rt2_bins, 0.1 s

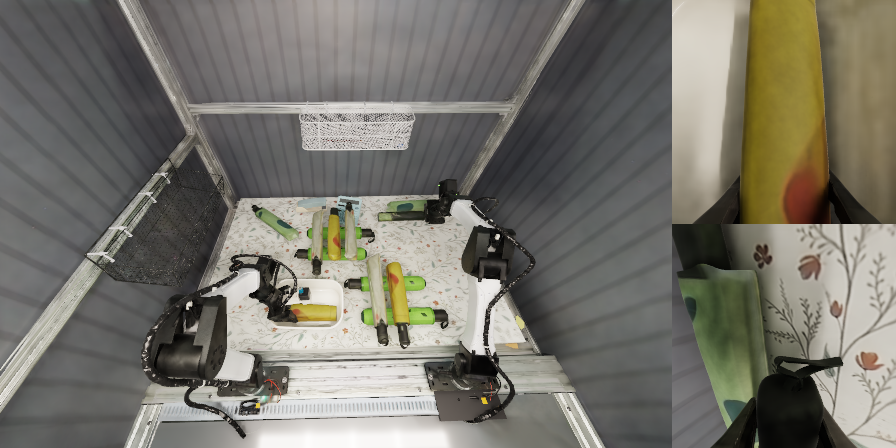R 594 -362 50, 52 3 -85, -85 -1 -53, 36. L 185 199 31, -17 -53 -83, -98 2 19, 44. Camera -53 57 795, 63 -1 -77, -2 -100 -1

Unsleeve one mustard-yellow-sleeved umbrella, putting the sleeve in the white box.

0 128 128 128 128 128 128 255 128 128 128 128 128 128 255
